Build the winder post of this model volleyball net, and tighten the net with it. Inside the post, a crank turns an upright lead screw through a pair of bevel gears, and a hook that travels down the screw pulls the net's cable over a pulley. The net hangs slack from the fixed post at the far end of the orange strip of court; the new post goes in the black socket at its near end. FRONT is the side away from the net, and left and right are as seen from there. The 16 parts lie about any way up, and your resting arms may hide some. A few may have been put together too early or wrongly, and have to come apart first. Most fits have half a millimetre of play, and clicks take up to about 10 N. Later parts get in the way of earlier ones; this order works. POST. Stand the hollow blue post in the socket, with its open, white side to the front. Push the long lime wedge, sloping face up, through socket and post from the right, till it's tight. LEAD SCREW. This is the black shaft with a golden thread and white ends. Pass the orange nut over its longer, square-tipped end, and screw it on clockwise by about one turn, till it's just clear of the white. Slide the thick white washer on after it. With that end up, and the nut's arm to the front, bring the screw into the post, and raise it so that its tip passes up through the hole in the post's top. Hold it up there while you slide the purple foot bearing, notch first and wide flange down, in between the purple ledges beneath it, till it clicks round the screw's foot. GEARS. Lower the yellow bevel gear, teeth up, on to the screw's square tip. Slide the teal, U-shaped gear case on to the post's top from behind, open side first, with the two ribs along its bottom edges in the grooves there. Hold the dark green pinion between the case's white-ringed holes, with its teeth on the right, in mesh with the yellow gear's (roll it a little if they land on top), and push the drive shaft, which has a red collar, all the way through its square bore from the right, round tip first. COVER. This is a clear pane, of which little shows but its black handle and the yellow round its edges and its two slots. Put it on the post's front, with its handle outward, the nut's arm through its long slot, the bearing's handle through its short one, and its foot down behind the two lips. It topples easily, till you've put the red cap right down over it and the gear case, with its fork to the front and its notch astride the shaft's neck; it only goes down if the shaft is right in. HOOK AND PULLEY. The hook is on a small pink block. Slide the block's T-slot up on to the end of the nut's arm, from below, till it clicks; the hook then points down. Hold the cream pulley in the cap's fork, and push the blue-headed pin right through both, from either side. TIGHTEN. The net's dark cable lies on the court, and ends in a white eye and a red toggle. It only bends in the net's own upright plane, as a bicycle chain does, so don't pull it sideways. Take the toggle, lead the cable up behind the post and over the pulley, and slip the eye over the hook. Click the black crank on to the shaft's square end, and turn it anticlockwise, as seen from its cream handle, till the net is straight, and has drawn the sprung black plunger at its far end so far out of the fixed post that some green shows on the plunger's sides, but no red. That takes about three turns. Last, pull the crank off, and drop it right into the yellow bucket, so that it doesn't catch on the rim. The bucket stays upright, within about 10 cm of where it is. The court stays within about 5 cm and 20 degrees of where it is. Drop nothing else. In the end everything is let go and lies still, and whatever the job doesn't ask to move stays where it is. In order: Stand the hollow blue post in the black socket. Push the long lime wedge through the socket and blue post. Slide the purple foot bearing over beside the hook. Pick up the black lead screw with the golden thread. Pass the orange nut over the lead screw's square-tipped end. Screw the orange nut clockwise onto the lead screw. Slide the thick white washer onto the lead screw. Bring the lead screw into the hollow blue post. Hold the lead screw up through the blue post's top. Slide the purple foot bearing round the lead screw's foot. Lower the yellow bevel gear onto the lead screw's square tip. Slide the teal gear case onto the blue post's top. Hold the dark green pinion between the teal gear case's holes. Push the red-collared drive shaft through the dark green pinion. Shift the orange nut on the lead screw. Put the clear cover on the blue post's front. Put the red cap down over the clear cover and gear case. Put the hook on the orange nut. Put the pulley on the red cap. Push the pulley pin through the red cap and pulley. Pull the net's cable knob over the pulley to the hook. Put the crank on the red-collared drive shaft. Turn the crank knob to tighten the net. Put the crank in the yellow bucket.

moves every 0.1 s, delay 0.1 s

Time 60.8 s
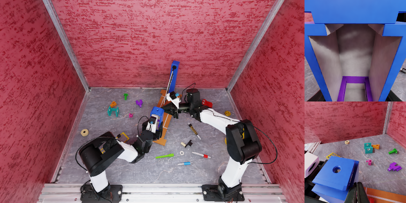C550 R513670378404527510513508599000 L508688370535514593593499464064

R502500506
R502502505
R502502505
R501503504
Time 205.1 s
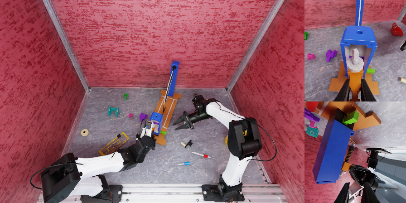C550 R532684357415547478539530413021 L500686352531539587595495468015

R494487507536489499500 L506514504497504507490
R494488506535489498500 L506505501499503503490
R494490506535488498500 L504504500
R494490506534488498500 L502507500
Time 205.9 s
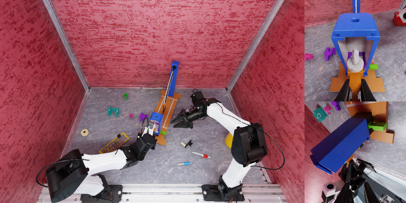C550 R529680358419558488555568452021 L501690353532544584593501464015

R494490507535489499500
R494490507535489499500
R494489508535489499500
R494487510536489499500
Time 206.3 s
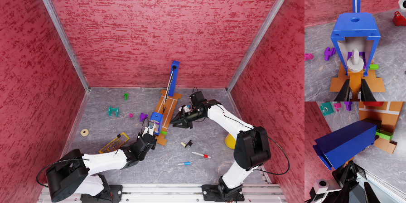C550 R528679358421560493560575472021 L502690353532544584593501464015

R494487510536489499500
R493486510536489499500
R493486510536489500500
R493485510536489500500
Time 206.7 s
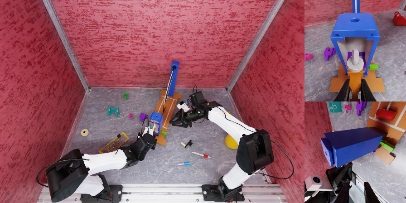C550 R527678359422562500562578498021 L502690353532544584593501464015

R493485510537489500500
R493483510537489500500
R492482510537489500500
R492482511537490501500
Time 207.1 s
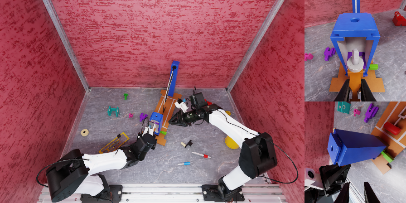C550 R526678360422562507561575525021 L502690353532544584593501464015

R492481511537490501500
R492481511537490501500
R492479512538490501500
R492478512538489501500
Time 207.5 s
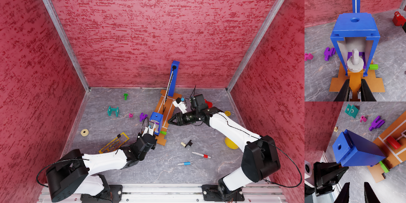C550 R524677361421559514557564552021 L502690353532544584593501464015

R492478511538489501500
R490477511538489502500
R489477510538490502500
R487477511538490502500
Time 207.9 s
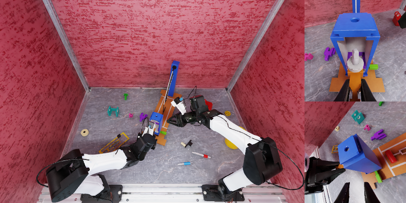C550 R523676362419556519551549570021 L502690353532544584593501464015

R486476511538490502500
R483475512536491502500
R482476511534492503500
R483478511530493503500
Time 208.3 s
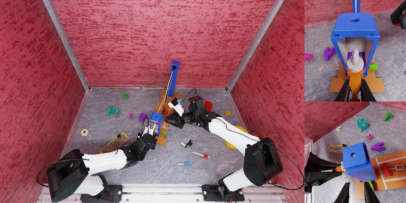C550 R520674363417551523542529586021 L502690353532544584593501464015

R488482509523496503500
R489484509520497502500
R489487509518498502500
R487489508518497502500
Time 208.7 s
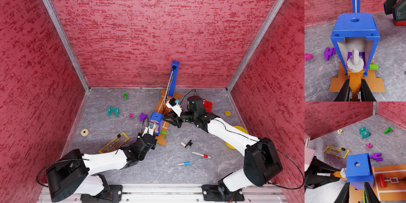C550 R517671365415546526537515592021 L502690353532544584593501464015

R487490509518497502500
R488491508516498502500
R490491507514499502500
R493490506511500503500
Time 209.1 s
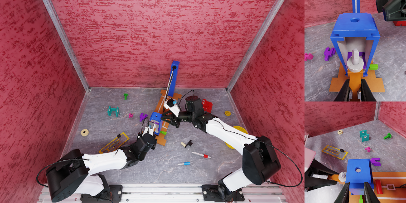C550 R514671365414544527533506594021 L502690353532544584593501464015

R495491506509501503500
R496493506508501503500
R496493505507501502500
R496493505507501502500
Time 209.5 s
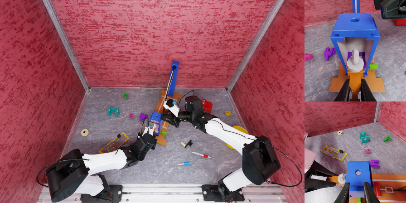C550 R513671366414543528532503595021 L502690353532544584593501464015

R496493505506501502500
R497493504505501502500
R498494503503501502500
R499496502
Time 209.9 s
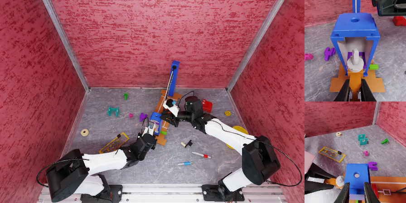C550 R513670367414541530533499595021 L502690353532544584593501464015

R500498500
hold
hold
hold
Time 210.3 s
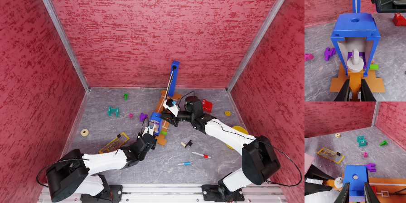C550 R512669367414539531533498594021 L502690353532544584593501464015

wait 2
L502500504
L504499508499499499490
L506497512
L505496514
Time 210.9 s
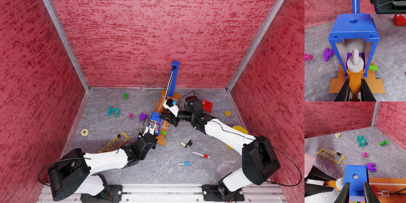C550 R512669367414539531533498594021 L503690355531544584594501465015

L505497514501500498490
L506499512
L506500508501502498490
L507497508505503496490
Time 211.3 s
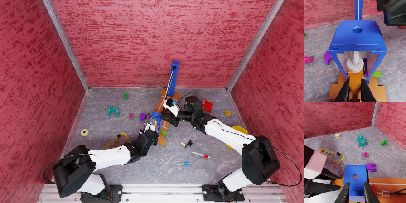C550 R512669367414539531533498594021 L503690359529545585594501467015

L507496508508503495490
L507496509510502494490
L507496511511502493490
L506497511511502492490
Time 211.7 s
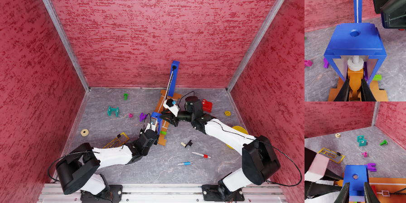C550 R512669367414540531533498594021 L504690361530539587594503466016

L506498511511502492490
L504498508508502493490
L503498504505502495490
L502498501503503496490
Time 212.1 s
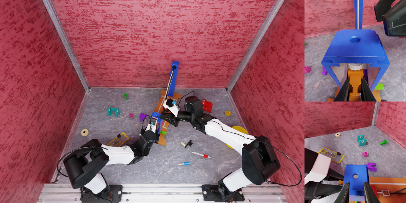C550 R512669367414540531533499594020 L505690363530531590594502467016

L502498500502503496490
L502498500502503496490
L502498500502503496490
L502498500502503497490
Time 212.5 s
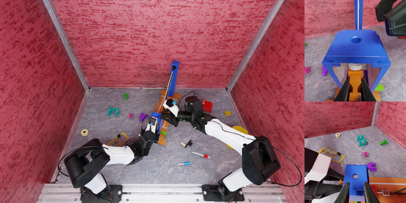C550 R513669367414540531533499594020 L505690363531530590594502467015

L503498500501502498490
L503498500
L503498500
L503498500
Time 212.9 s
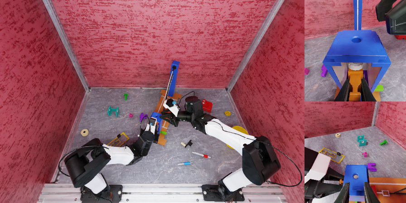C550 R513669367414540531533498594020 L505690363532529590594501466015

L502498500
L502498500
L502497498
L503496496
L502495495
L501493494
L499492494
L498491493
L497490493
L496492492
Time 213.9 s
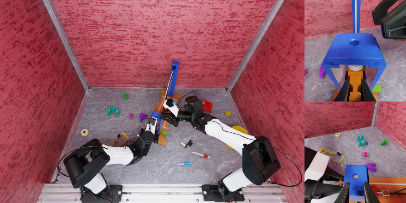C550 R513669367414540531533498594020 L506689363535528590593499464015

L494495492
L493498492498498503490
L492501493498498503490
L492502494498498503490
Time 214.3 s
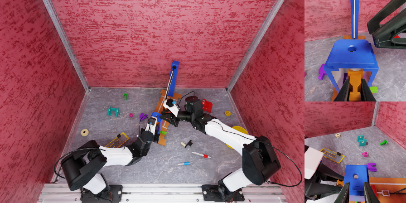C550 R513669367414540531533498594020 L506686362536526589593498463015

L492502495498498503490
L492502495498497503490
L492502495498497503490
L493502496499497503490
